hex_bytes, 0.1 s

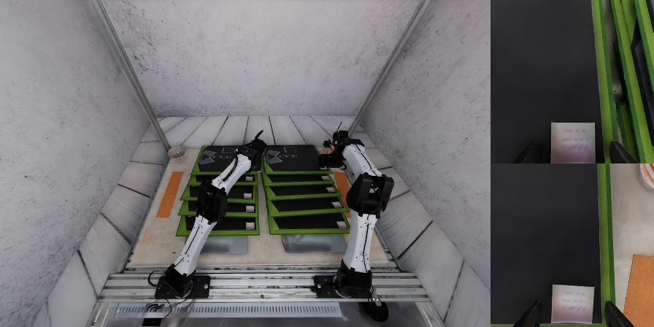R 439 704 595, 1 94 33, 100 -1 0, 56. L 27 710 585, 0 88 48, 100 1 -1, 56. Camera 801, 0 75 66, 100 1 0

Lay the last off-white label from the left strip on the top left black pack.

8088017DE80080080068981E8037D3800800800678
